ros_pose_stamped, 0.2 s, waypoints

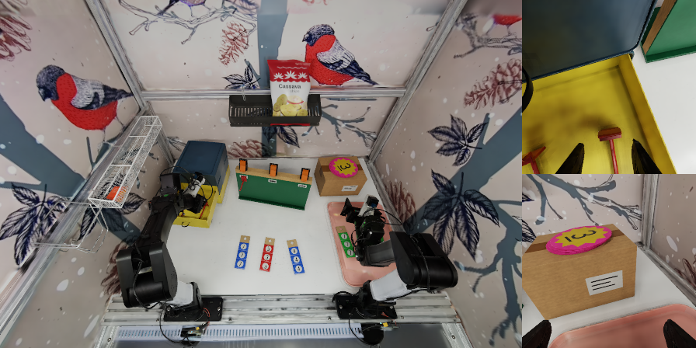R 362 -353 127, 97 -20 -15, -22 -97 -10, 96. L 372 315 151, 57 -27 -77, -43 -90 0, 38. Camera -116 61 899, 64 0 -77, -1 -100 -1
right_pose: {position: {x: 0.3616, y: -0.3526, z: 0.1269}, orientation: {x: 0.750, y: -0.115, z: 0.650, w: 0.036}}
right_gripper: {position: 0.0956}
left_pose: {position: {x: 0.3725, y: 0.3147, z: 0.1514}, orientation: {x: 0.919, y: -0.209, z: 0.328, w: 0.073}}
left_gripper: {position: 0.0376}

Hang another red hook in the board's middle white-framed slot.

right_pose: {position: {x: 0.3616, y: -0.3525, z: 0.1271}, orientation: {x: 0.750, y: -0.115, z: 0.651, w: 0.036}}
left_pose: {position: {x: 0.3715, y: 0.3149, z: 0.1509}, orientation: {x: 0.920, y: -0.206, z: 0.325, w: 0.075}}
left_gripper: {position: 0.0383}
